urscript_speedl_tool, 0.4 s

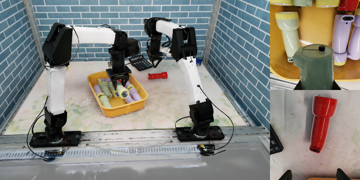R 111 544 1072, -3 98 17, 27 17 -95, 61. L -71 529 790, 0 100 -1, 91 0 41, 36. Camera 664, 0 57 82, 100 -1 0

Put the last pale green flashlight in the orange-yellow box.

speedl(in_tool([0.031, -0.015, 0.005, 0.00, 0.03, 0.15]), a=5) # right
rq_move(86) # right
speedl(in_tool([0.003, 0.000, 0.000, 0.00, 0.00, 0.00]), a=5) # left
rq_move(255) # left
